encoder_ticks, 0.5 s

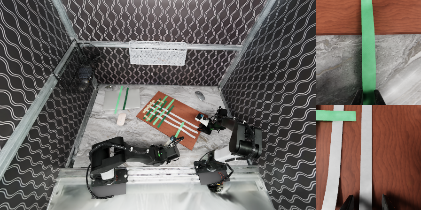R joints -22 82 35 -30 -32 -69, 258 -314 27, 37 42 -83, 77 -64 1, 34. L joints -83 97 47 -9 -24 -35, 118 -52 31, 46 -39 -79, -65 -76 0, 14. Camera -142 83 885, 59 -11 -80, -12 -99 4
1793,2985,2445,1708,1679,1262,34,1105,3157,2581,1944,1770,1649,14

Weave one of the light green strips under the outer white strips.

1793,2995,2445,1707,1666,1263,34,1105,3157,2581,1944,1770,1649,7
